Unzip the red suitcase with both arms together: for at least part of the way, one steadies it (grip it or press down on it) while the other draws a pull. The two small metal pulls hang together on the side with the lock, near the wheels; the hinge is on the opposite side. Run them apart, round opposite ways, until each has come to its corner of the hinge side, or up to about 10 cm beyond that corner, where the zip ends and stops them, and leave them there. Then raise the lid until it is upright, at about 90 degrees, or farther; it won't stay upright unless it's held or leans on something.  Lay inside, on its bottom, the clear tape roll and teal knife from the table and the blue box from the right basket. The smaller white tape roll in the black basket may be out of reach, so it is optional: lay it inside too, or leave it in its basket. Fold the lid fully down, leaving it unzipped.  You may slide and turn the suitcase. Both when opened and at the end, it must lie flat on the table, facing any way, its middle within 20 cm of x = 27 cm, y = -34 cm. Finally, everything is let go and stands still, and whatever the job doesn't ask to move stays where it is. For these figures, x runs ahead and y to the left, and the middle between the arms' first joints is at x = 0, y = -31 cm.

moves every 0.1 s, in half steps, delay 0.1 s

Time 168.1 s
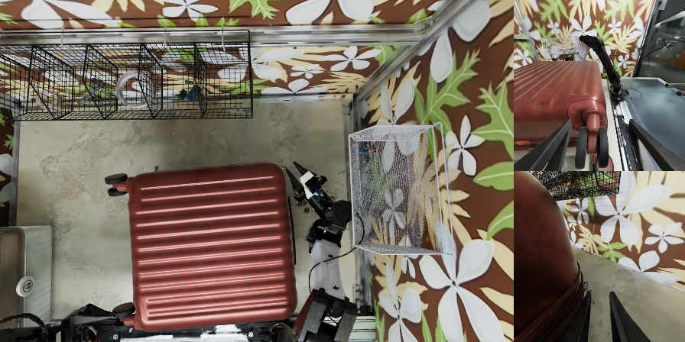C586 R520704268440511579580500560023 L412671167599511502502501400075

R482514511489492501500
R483516507489494501500
R485516508491494501500
R484514509492494499500
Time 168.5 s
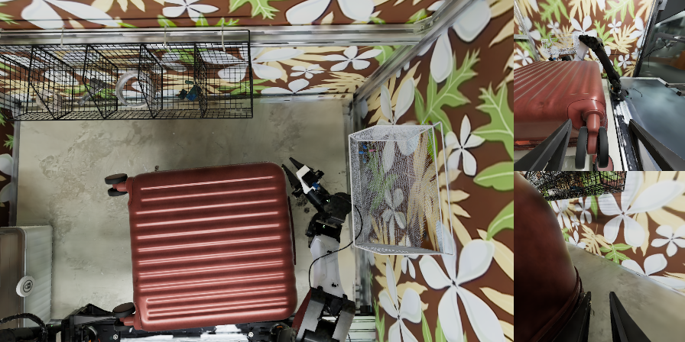C586 R518704271437512577577501564023 L412671167599511502502501400075

R484512509494494500500
R487510506494494500500
R491510501494496500500
R494510498494498500500
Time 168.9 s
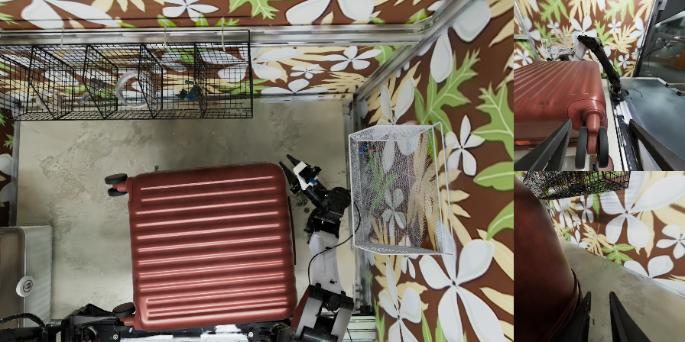C586 R516704272435513575576501565023 L412671167599511502502501400075

R497510497
R497508497
R497508497
R497506497
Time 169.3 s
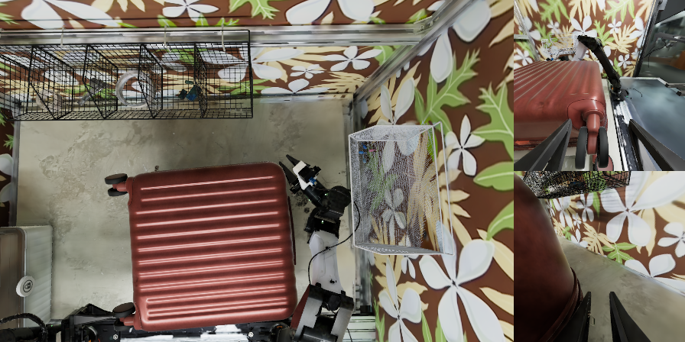C586 R516705272435514574575502566023 L412671167599511502502501400075

hold
hold
hold
hold
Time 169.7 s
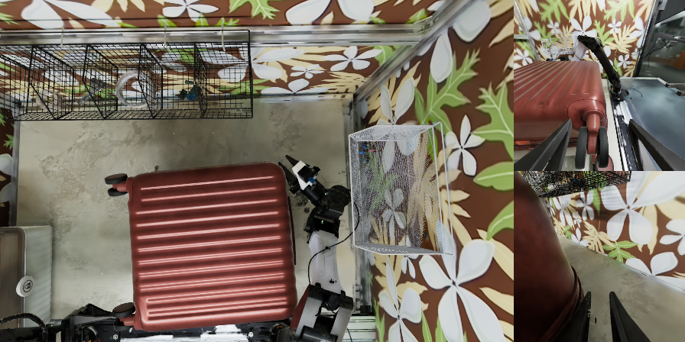C586 R515706272435515574575503566023 L412671167599511502502501400075

hold
R500498500500500500477
R500498500500500500477
R502498501502502501493
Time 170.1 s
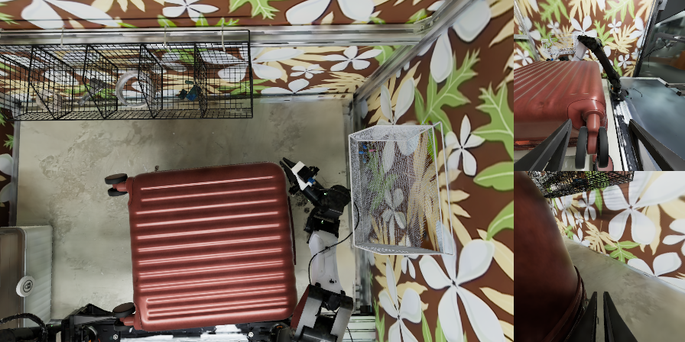C586 R515706272433515573574503567007 L412671167599511502502501400075

R506498502499504502494
R506498502499504502494
R506498502499504502494
R503498503497500501494
R499498504496498501494
R493498508494494498494
R490498511491490495494
R485500514489484494494
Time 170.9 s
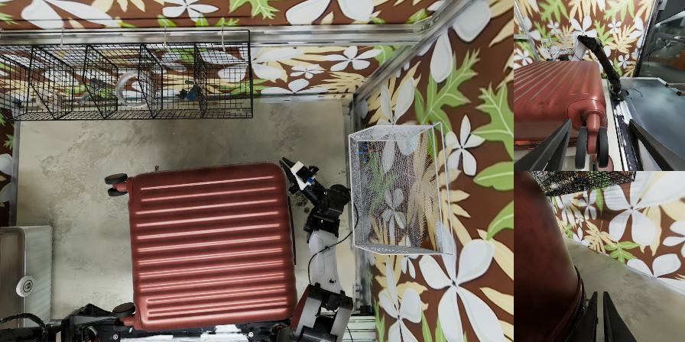C586 R514706272433516572573501568007 L412671167599511502502501400075

R483500513489484494494
R484500511491484495494
R485500508491486495494
R485500508493486496494
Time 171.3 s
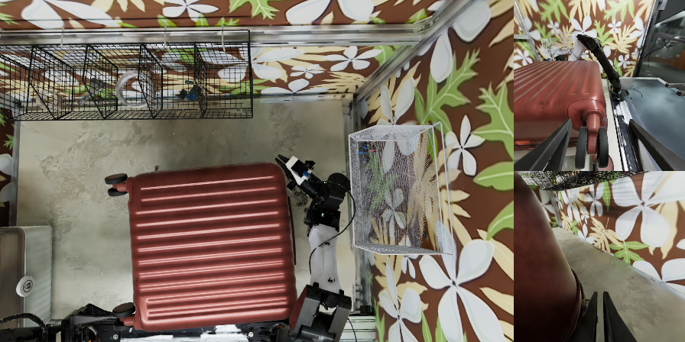C586 R511706274428520566568501573007 L412671167599511502502501400075

R485500508493486496494
R490500505494490498494
R495500503494494498494
hold
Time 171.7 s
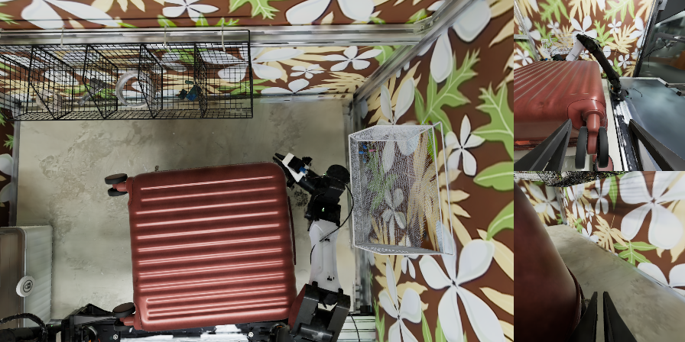C586 R509706275425523562564501577007 L412671167599511502502501400075

hold
hold
hold
hold
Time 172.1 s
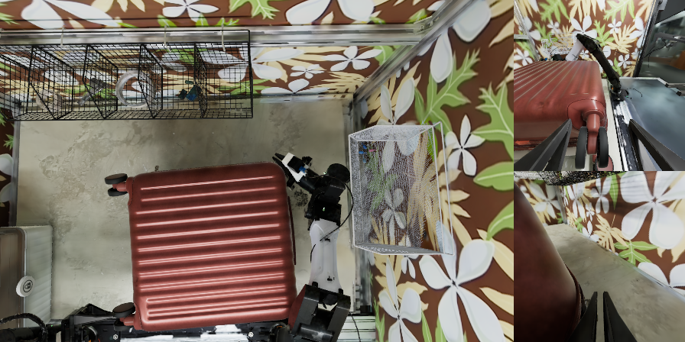C586 R509706275425524561563501577007 L412671167599511502502501400075

hold
hold
hold
hold
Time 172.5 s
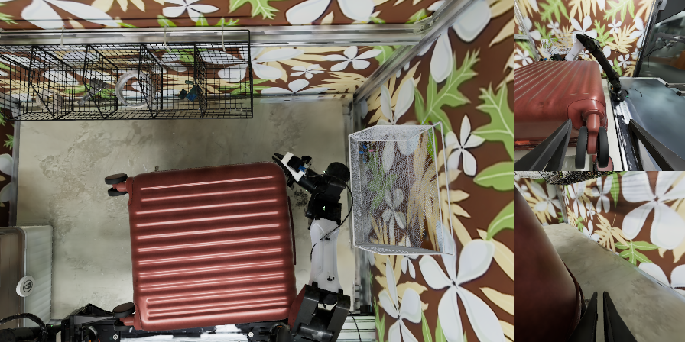C586 R509706275424525561563501578007 L412671167599511502502501400075

hold
R499500502499500502514
R499500502499500502514
R500500500499500502511
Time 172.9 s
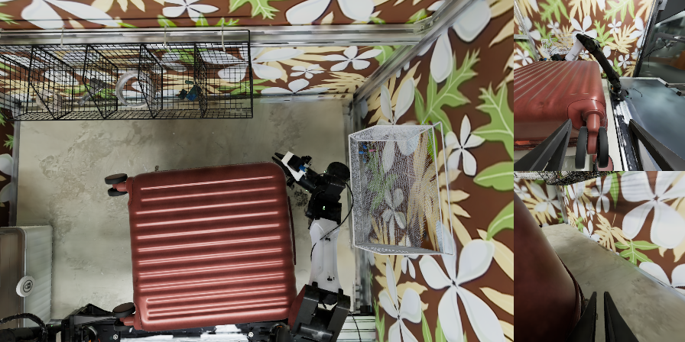C586 R509705275424525561563503577014 L412671167599511502502501400075

R497506495
R497508495505496497500
R497508495505496497500
R500508494505498497500
R503508492506500500500
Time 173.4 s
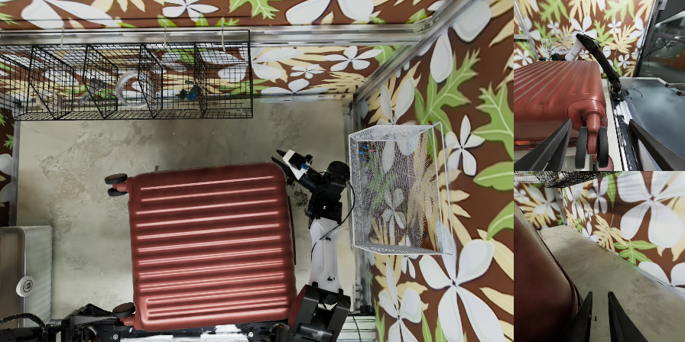C586 R510705276425525561564505577020 L412671167599511502502501400075

R508506488508502503500
R513504485508506507500
R518498483507510511500
R518492483509512511500
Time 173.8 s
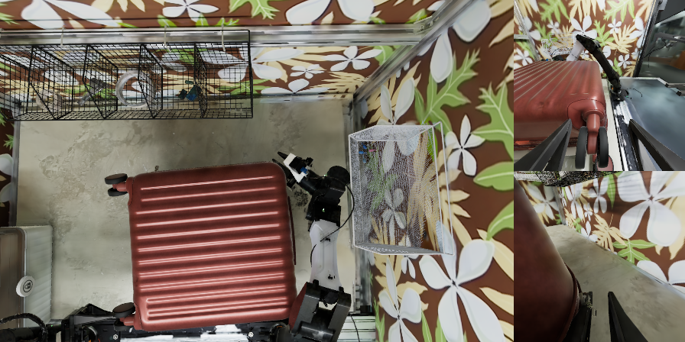C586 R511707274426522563565502576020 L412671167599511502502501400075

R520492479508514513500
R523480482513516513500
R531470483516522509500
R537468483518526508500
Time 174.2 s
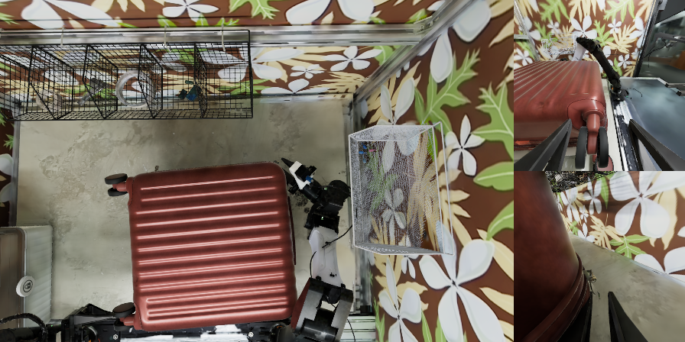C586 R514711270429517569570506571020 L412671167599511502502501400075

R543468472515528505500
R547464465515530501500
R552464450511532497500
R560454446513534494500
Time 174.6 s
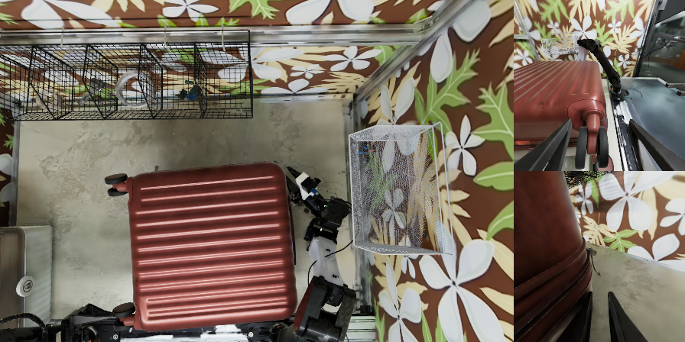C586 R518715264437514577578509562020 L412671167599511502502501400075

R564452446511534491500
R560456453509532491500
R549462461509528491500
R540466467508522490500
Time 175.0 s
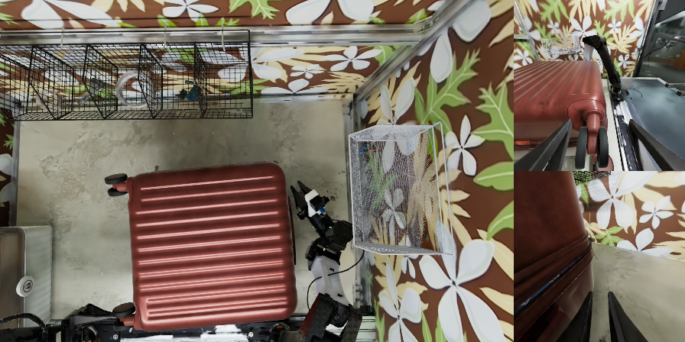C586 R526714254449516584586508551020 L412671167599511502502501400075

R535466472506520489500
R533466477506518489500
R527468482505514491500
R527476484503514492500
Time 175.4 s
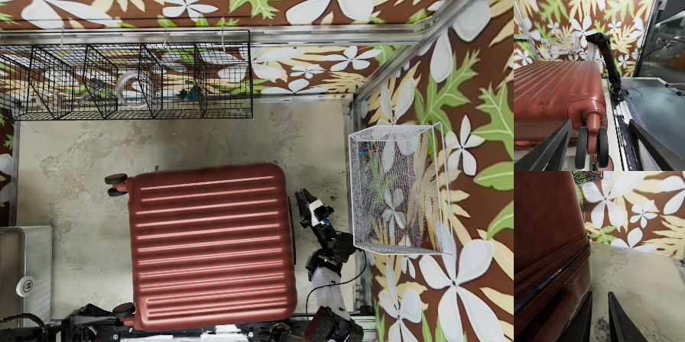C586 R529712249455516588589506545020 L412671167599511502502501400075

R523482489502512494500
R521482488502512494500
R521480488503510492500
R522478484503512492500
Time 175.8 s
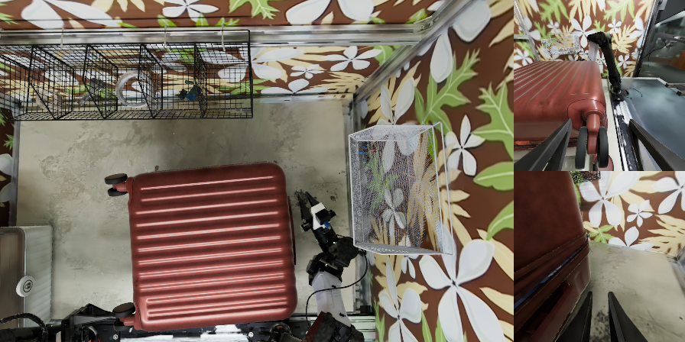C586 R530712247457518589590506542020 L412671167599511502502501400075

R521476488503510492500
R517478493502510494500
R514480496502508494500
R513482498502508494500
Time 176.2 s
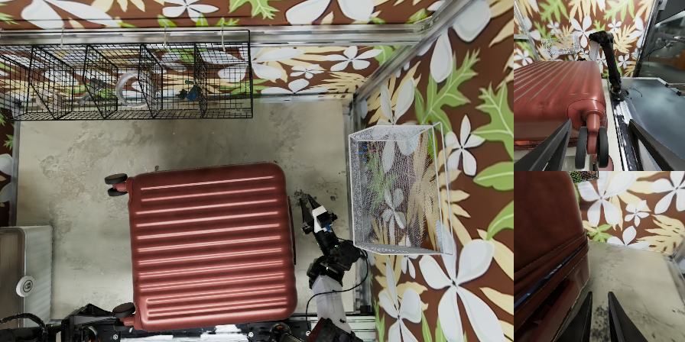C586 R532712245459519589591505541020 L412671167599511502502501400075

R513482498504508495500
R513480498504508495500
R511482499504506495500
R508488501
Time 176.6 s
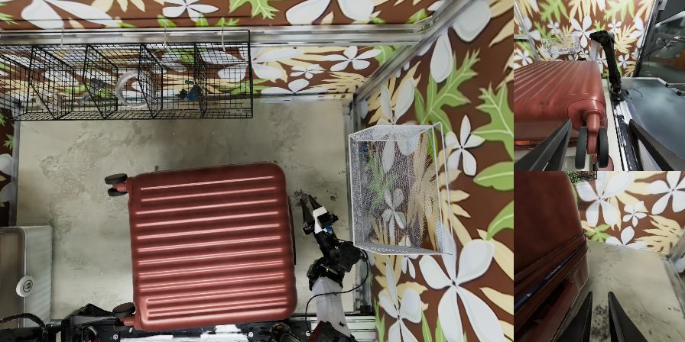C586 R532710245461519590592504539020 L412671167599511502502501400075

R504496501
hold
hold
hold
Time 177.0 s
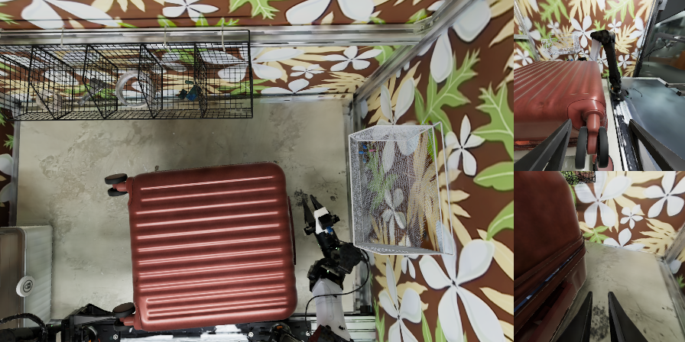C586 R533709245463519591593503537020 L412671167599511502502501400075

hold
hold
hold
hold
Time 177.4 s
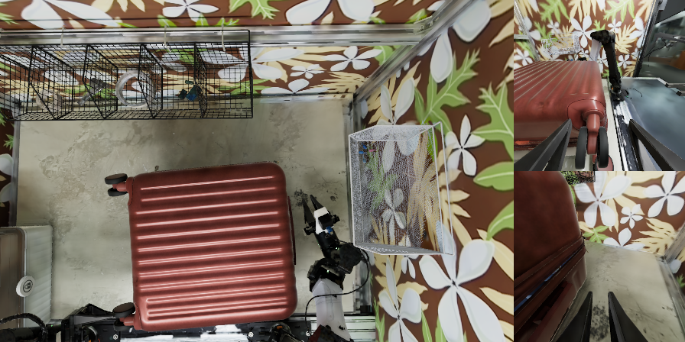C586 R533709245463519591593503537020 L412671167599511502502501400075

hold
hold
hold
hold
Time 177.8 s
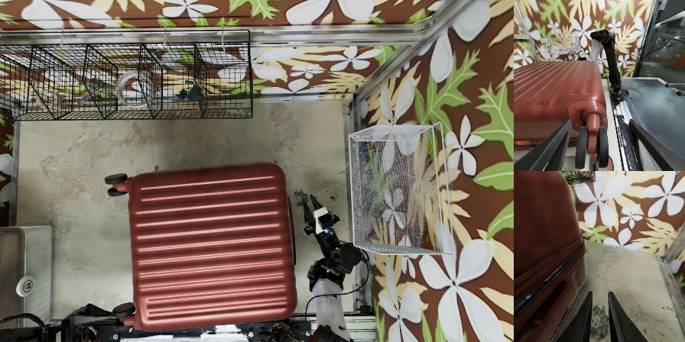C586 R533709245463519591593503537020 L412671167599511502502501400075

hold
hold
hold
hold
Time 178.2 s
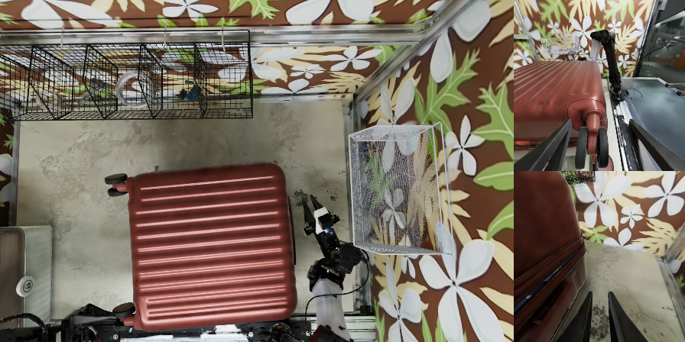C586 R533709245463519591593503537020 L412671167599511502502501400075

done
